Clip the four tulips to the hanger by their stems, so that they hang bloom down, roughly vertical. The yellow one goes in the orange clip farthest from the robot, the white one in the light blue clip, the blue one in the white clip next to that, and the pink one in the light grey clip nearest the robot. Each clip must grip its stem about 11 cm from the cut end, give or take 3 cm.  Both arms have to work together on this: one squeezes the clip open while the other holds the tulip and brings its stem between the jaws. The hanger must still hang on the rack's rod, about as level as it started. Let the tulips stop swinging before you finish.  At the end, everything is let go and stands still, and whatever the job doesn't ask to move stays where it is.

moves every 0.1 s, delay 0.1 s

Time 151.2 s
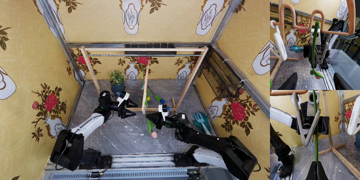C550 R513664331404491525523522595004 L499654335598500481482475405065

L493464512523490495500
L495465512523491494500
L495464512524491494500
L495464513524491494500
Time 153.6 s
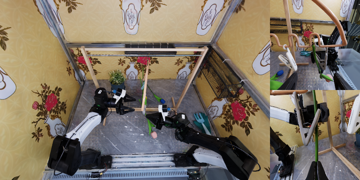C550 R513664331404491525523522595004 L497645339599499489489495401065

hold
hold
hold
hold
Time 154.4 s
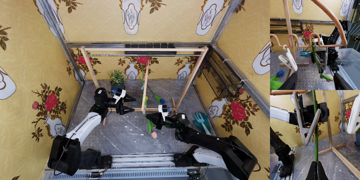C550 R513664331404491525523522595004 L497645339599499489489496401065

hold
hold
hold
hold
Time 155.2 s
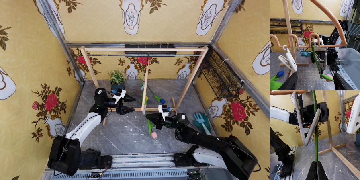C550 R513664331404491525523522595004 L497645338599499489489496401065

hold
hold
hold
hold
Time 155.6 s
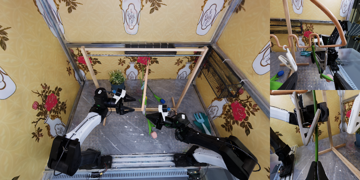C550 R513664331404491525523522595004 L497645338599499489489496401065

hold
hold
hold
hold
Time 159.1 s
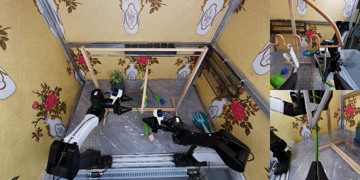C550 R508672329404495528527518595004 L493644339600498495495496400065

R501498503506507502497 L499502502
R500500502506507502497 L499502502
R501498503506506502497 L500502501
R502495504505505503497 L500502501
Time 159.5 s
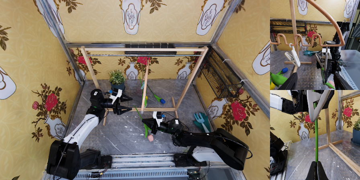C550 R508675328405496531530514594004 L492644339600498496496495400065

R503492505504504503497
R502490504504503504497
R502490503503503503497
R502491503503503503497
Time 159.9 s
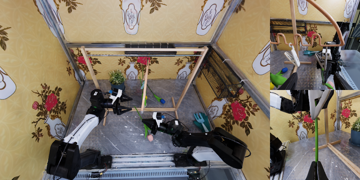C550 R508675329406495533532512594004 L492644339600498496496495400065

R502492503502502503497
R502492502502502503497
R501494501
R501496501
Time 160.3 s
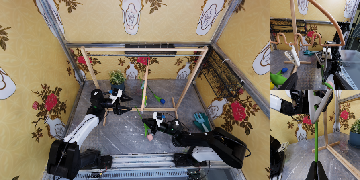C550 R508674329406493535534511593004 L492644340600498496496494400065

hold
hold
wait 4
R500499503501499500497 L511500497501504500500
R500498506501498499497 L522499494501509501500
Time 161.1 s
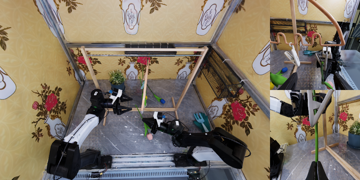C550 R508673329407491535534511593004 L492645340600498496496494400065

R499498505 L531498492501513501500
R498498504 L533494490503514500500
R497498503 L522493492504510499500
R497498504 L519494492503508499500
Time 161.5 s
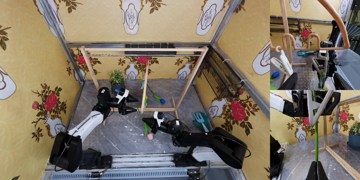C550 R508673329407491534533510594004 L501646338599499484484492402065

R498498504 L518492492504508499500
R498497505 L517490493505507499500
R498499504 L515490494504506499500
R498500503 L513493494503505499500
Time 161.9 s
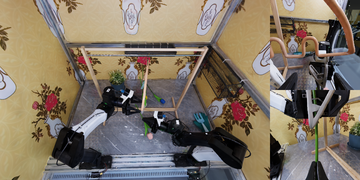C550 R508672330406491534533510594004 L506646336597499478478493403065

R499502501 L513494494502505499500
R499503501 L512495495502505499500
L510492496503505499500
L507490497503504499486
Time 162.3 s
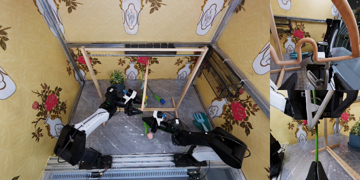C550 R508672330406492533532510594004 L509647335596499473473492404065

L505490497503503499486
R501498500 L503493497502502499493
R501498500 L503495497
L503495497
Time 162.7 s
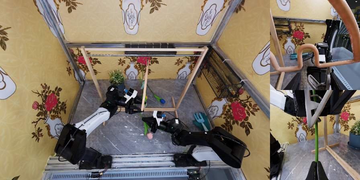C550 R508673331406492533533510594004 L510646335596499473473494404052

L503495496502502499500
L502495497502502499491
L501495497502501499491
L500496497502501499486
L499498495501501500491
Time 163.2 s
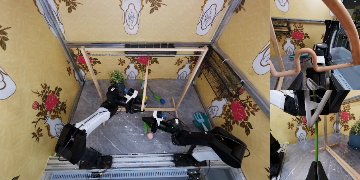C550 R508673331406492533533510594004 L511645335596499472472495404041

L498499495501500500485
L498500495500500500487
L498501495498500501481
L498503496496500502489
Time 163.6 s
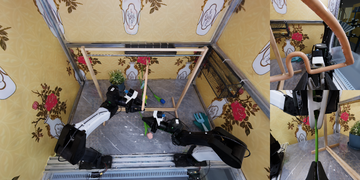C550 R508672331406492533533510594004 L511644334595499470470499405026

L498502496496500501494
L498502496497499501500
L498502497497499501500
L498502497
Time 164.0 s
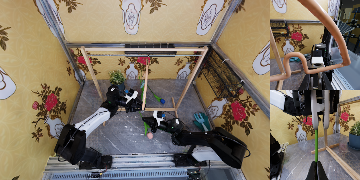C550 R508672331406492533533510594004 L511644334595499470470498405020

L498502497
L498502498
L499503499
L500503500
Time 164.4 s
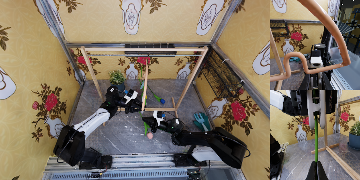C550 R508672331406492533533510594004 L510644333595499470470497405020

L500503501
L500502501
L500502501
L500502501
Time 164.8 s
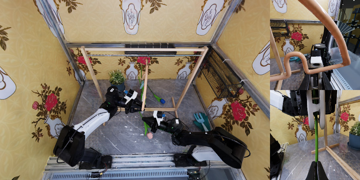C550 R508672331406492533533510594004 L510644333596499471471497404020

L500502501
L500502500
L500502500
hold
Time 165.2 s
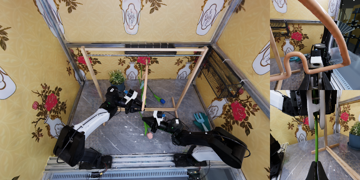C550 R508672331406492533533510594004 L510644333596499471471497404020

hold
hold
hold
hold
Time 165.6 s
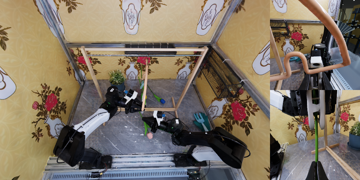C550 R508672331406492533533510594004 L510644333596499471471497404020

hold
hold
hold
hold
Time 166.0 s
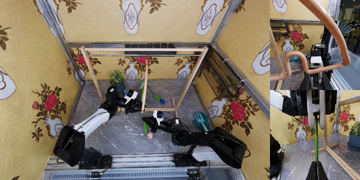C550 R508672331406492533533510594004 L510644333596499471471497404020

hold
hold
hold
hold
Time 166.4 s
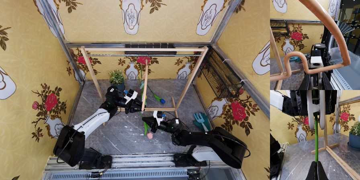C550 R508672331406492533533510594004 L510644333596499471471497404020

hold
hold
hold
hold
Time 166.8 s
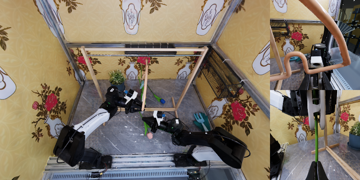C550 R508672331406492533533510594004 L510644333596499471471497404020

hold
hold
hold
hold
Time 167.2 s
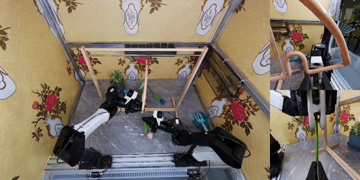C550 R508672331406492533533510594004 L510644333596499471471497404020

hold
hold
hold
hold
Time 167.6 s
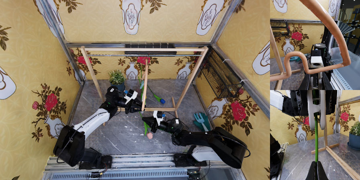C550 R508672331406492533533510594004 L510644333596499471471497404020

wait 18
R502497500
R504493501
R504490501
R501490501
R498491501497500499497
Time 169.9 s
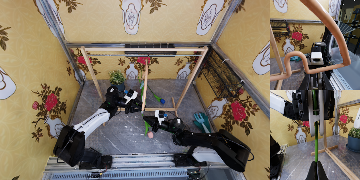C550 R510669330406490534533509594004 L510644333596499471471497404020

R497490502495500500497
R496487502494500501497
R495487501492499502497
R495490502494500501497
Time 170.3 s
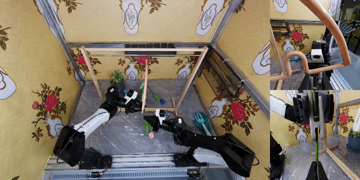C550 R510667330406491534533511594004 L510644333596499471471496404020

R496494503495500500497
R496496503497500500497
R496495503
R496493502
